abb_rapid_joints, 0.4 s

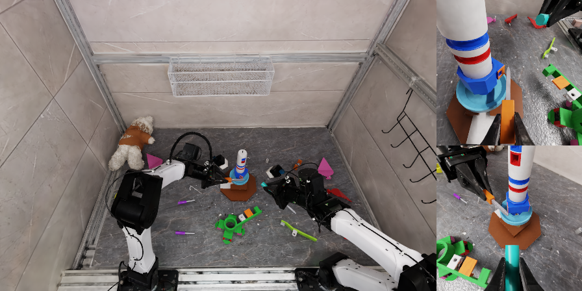R joints 23 62 33 -6 -21 -14, 282 -125 163, 57 62 -54, 74 -67 0, 14. L joints -19 110 68 -19 59 52, 346 36 118, -3 -89 -45, -100 0 8, 14. Camera -122 67 897, 64 -1 -77, -1 -100 0
T_ROB_R: MoveAbsJ [23.3,62.3,32.6,-5.9,-21.0,-14.3], vmax, fine, tool0;
T_ROB_R: g_MoveTo 14.5;
T_ROB_L: MoveAbsJ [-18.5,109.7,68.2,-19.0,58.5,51.7], vmax, fine, tool0;
T_ROB_L: g_MoveTo 13.6;

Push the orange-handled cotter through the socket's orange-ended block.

T_ROB_R: g_MoveTo 0.0;
T_ROB_L: MoveAbsJ [-19.3,110.7,69.6,-12.6,56.4,48.4], vmax, fine, tool0;
T_ROB_L: g_MoveTo 0.0;
